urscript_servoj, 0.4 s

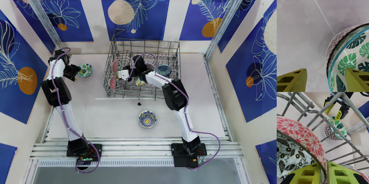R joints 33 133 103 1 -48 -67, 449 126 149, 10 94 -33, 73 16 67, 5. L joints 18 134 118 -60 14 -42, 502 422 77, 30 -15 -94, 81 -49 33, 45. Camera -160 -20 960, 51 1 -86, -1 -100 -1
servoj([0.5694, 2.3253, 1.7937, 0.0233, -0.8324, -1.1710]) # right
rq_move(240) # right
servoj([0.3080, 2.3382, 2.0643, -1.0469, 0.2433, -0.7349]) # left
rq_move(131) # left

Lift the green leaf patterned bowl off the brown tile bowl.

servoj([0.5756, 2.3294, 1.7815, 0.0676, -0.8248, -1.1473]) # right
rq_move(255) # right
servoj([0.3067, 2.3382, 2.0643, -1.0469, 0.2445, -0.7349]) # left
rq_move(253) # left
